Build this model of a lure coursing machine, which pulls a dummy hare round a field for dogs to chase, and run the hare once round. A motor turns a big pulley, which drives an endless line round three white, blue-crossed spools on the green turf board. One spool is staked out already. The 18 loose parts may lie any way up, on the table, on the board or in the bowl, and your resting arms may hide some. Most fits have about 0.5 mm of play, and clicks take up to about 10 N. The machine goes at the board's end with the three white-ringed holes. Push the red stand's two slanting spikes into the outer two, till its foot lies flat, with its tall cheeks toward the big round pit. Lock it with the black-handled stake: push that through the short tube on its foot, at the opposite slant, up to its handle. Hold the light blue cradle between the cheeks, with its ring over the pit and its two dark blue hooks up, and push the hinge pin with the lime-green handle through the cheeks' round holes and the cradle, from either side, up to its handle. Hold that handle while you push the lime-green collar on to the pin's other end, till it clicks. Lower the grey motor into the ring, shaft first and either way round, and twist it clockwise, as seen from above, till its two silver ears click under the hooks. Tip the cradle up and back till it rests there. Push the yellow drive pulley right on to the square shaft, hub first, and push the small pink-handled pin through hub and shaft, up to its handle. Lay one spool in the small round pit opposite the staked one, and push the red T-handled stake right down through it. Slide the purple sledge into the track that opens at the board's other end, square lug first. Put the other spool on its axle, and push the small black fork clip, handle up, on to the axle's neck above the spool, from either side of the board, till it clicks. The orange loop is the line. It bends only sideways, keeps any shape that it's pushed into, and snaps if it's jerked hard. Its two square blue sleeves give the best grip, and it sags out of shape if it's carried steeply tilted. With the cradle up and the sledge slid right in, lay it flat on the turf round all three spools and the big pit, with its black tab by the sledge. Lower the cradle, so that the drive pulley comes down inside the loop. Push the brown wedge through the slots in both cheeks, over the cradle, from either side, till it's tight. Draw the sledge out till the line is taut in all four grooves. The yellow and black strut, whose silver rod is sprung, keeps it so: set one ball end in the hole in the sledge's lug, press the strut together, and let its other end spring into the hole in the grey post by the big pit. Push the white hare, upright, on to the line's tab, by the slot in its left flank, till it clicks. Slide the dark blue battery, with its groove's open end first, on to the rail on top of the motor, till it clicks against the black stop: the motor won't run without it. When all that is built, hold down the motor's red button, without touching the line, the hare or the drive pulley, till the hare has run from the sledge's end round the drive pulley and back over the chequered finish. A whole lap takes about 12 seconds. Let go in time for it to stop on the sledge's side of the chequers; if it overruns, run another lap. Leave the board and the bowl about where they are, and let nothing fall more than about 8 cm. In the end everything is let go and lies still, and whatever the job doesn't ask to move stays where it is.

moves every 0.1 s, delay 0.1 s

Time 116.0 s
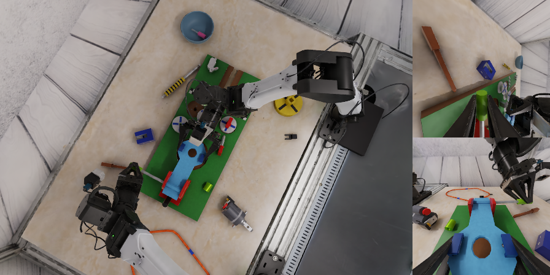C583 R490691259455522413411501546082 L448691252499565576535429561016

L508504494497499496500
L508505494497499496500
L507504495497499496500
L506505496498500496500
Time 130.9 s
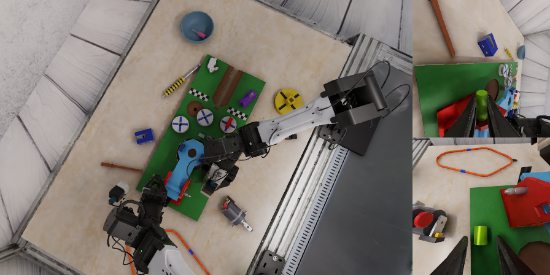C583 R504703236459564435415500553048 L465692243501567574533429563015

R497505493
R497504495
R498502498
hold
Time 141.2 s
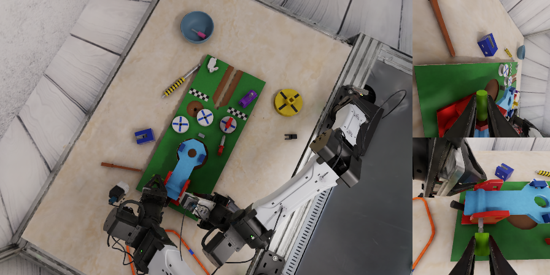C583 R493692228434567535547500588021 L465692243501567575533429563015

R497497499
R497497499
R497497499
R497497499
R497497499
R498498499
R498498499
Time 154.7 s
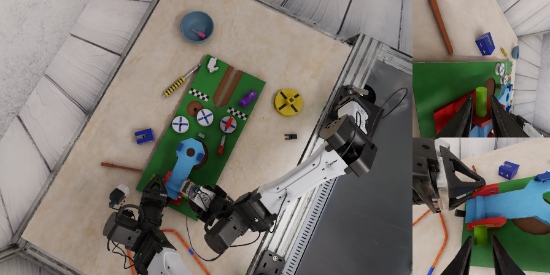C583 R491690230428565522547523585032 L466692242504561579529424558027

R527463527495505502500 L506504497498501498500
R522463533495506503500 L507496490497501498500
R518469539495507503500 L509489484496502498500
R518476545496508502500 L510482478495502497500
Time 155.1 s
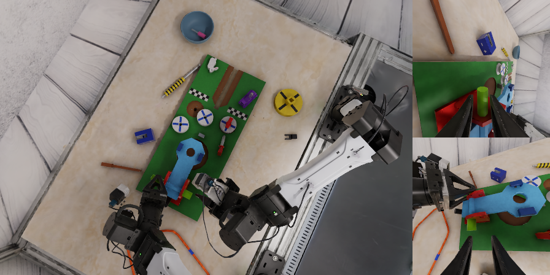C583 R499682236428565522549526583032 L466693241505563578528424559027

R512484533497507502500 L510480483497502498500
R512483530496506502500 L513470481496502499500
R514482532496506502500 L514460477495501501500
R518481540496506502500 L515450474495501502500
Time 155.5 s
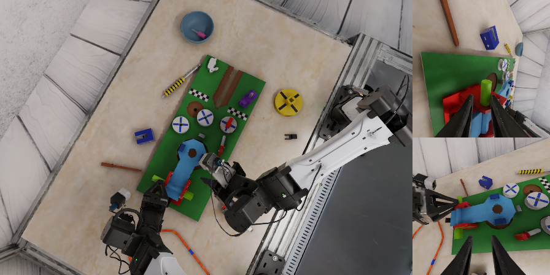C583 R502678247429565526554527580032 L468691237508567574526427563027

R512481531495505503500 L512455482497502504500
R512480530495504503500 L514452487497503506500
R513483530495504503500 L510450491496504511500
R518484536496504502500 L509444491495505515500
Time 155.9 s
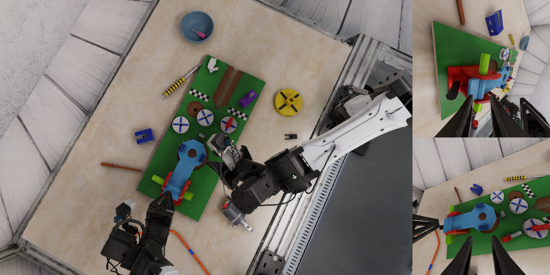C583 R506673258429564530558529576032 L476684229515573567519431570027

R512485527495503502500 L502449496499504517500
R512483526495503503500 L508454496498505518509
R514486527496502502500 L513461494495505518509
R518487535497503501500 L518459493493506520505
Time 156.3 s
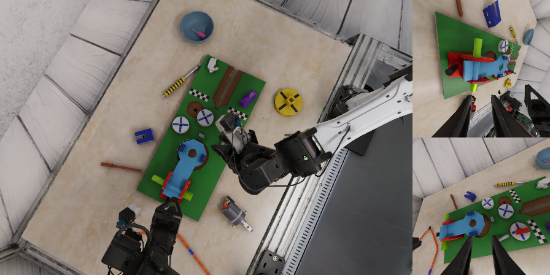C583 R510669269429563532562532572032 L482675226516578560524438575033

R513488526497502501500 L509463496496505519500
R513486525497501502500 L509467495497504520512
R515489527497501501500 L510473494496504521512
R519489534497501501500 L517475493494505522507
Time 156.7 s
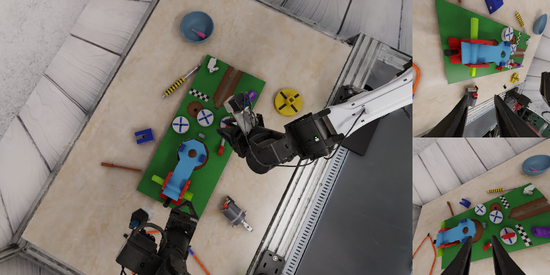C583 R513664278430562535564535568032 L490670223514584552531447579041

R513489525497501502500 L510478495497504519500
R513488524497500502500 L509484494497502519512
R514490525498500501500 L510491493497501520512
R517489533498501501500 L518494492495502522506
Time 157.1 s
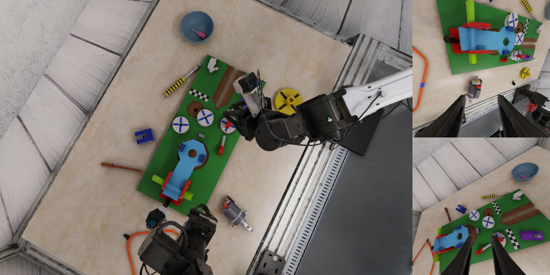C583 R517660289430561538567537565032 L499669219509591541542460581056

R518485537498502503500 L519493494498502524512
R518484535498501503500 L516495495499501525512
R517487534498500502500 L514499495500500525507
R516487533499500502500 L511502499503499526506
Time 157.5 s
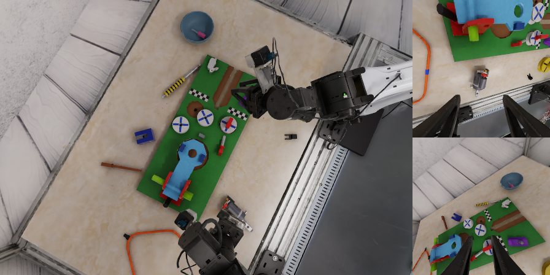C583 R522655303430558542569540560032 L513673214501596529553475581070

R516488533499500502500 L509504502506499526506
R516488531500499503500 L508505504508498526500
R516488531500499503500 L506506509511499524500
R515487531500499504500 L505509512513499523500
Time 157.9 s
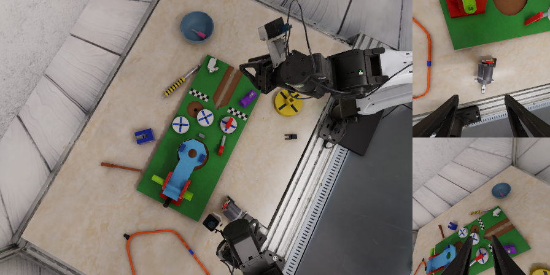C583 R528650317432556547572541556032 L524681208488597521562491578076

R513485531500499504500 L505511515515499521500
R507489518500497504500 L498501519516497517500
R506488517500497504500 L494498522518496514500
R507485520501498505500 L492498524518496512500
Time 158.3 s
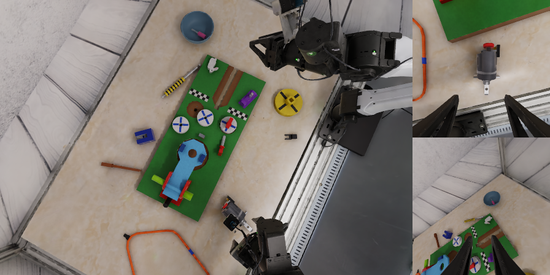C583 R533647329434555551574541553032 L531690205477595520568501574076

R509482526501500506500 L495502522517498512500
R506481519501499507500 L495498523517499510500
R503480513502497508500 L494494525517498508500
R501479511502497508500 L493492525517498507500
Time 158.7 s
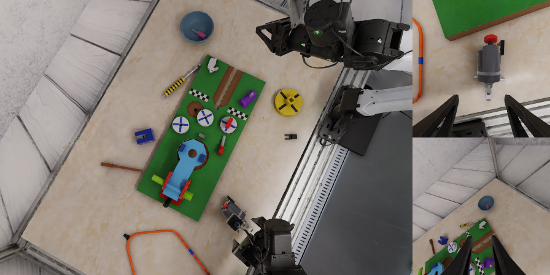C583 R537646338436555554577541549032 L532696204471594520568505573076

R501479512502498508500 L495493524516499506500
R501480510502498507500 L495494522515499506500
R498480505502497507500 L495491523515499505500
R497479503502497508500 L495487524516499505500
